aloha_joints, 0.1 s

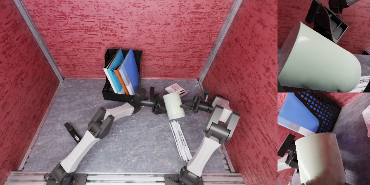R joints -30 121 88 -57 -77 -31, 388 -345 119, 49 84 -23, 34 -42 -84, 74. L joints -41 156 124 26 55 -1, 405 -240 73, -12 -99 -7, -99 11 12, 53. Camera -125 -60 887, 64 -1 -77, 1 -100 1
[-0.724, 2.728, 2.160, 0.447, 0.965, -0.021, 0.71, -0.522, 2.117, 1.539, -0.999, -1.336, -0.538, 1.00]

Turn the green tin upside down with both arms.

[-0.744, 2.718, 2.183, 0.502, 0.986, -0.024, 0.70, -0.483, 2.124, 1.531, -1.028, -1.354, -0.519, 1.00]
